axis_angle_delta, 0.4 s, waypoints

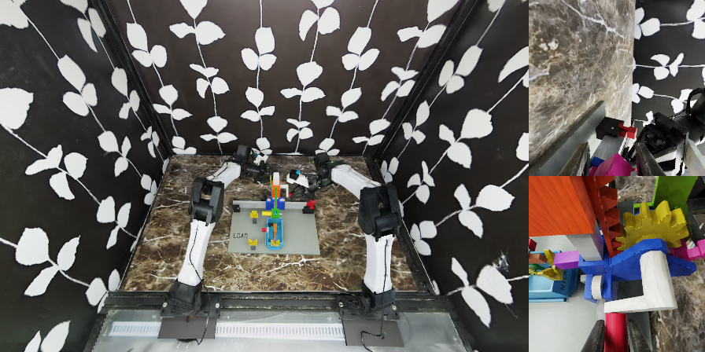R 402 -65 112, -6 76 -65, 99 -2 -12, 16. L 508 7 115, 3 -94 -35, 0 -35 94, 37. Camera -124 59 883, 63 0 -77, 1 -100 1

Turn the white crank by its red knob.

right position: 2.7 0.2 -1.5; rotation: 0.74 0.66 0.14 1.9; gripper: 1.3
left rotation: -0.63 -0.15 0.76 0.1; gripper: 3.8
